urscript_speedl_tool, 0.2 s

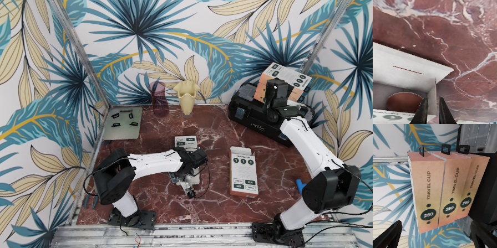R 402 548 583, 55 34 76, -20 94 -28, 89. L -38 825 338, -13 96 23, -89 -1 -45, 13. Camera 883, 0 79 61, 100 0 0

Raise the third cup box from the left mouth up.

speedl(in_tool([0.000, 0.000, 0.000, 0.00, 0.00, 0.00]), a=5) # right
rq_move(0) # right
speedl(in_tool([-0.001, -0.061, -0.106, 0.11, 0.01, 0.24]), a=5) # left
rq_move(169) # left
